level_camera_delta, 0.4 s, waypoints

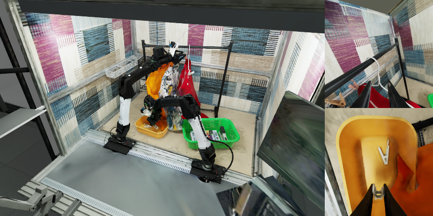R -74 890 1191, -20 93 31, 56 -15 82, 19. L 143 431 1391, 91 -14 40, 42 29 -86, 32. Camera 969, 0 53 85, 100 0 0

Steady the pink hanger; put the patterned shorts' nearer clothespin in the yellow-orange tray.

R503538500496499500498 L500500500500500500501
